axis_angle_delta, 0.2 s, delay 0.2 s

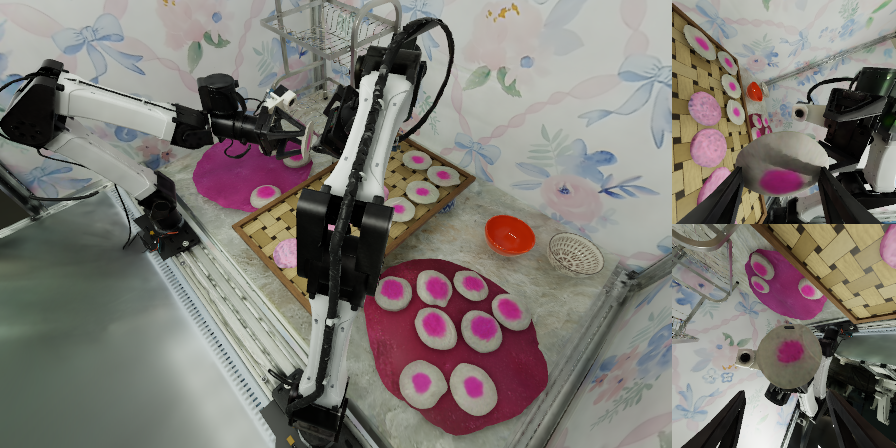R 313 33 297, -14 79 -60, -79 -46 -42, 76. L 302 88 250, 59 -81 -7, -26 -27 93, 67. Camera -20 -375 672, 41 46 -79, 74 -67 0

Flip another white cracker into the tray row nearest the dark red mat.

right position: -0.6 0.3 0.1; rotation: 0.38 0.86 0.34 1.7; gripper: 7.7
left position: -0.6 -0.1 1.1; rotation: -0.34 -0.87 -0.35 4.3; gripper: 5.4
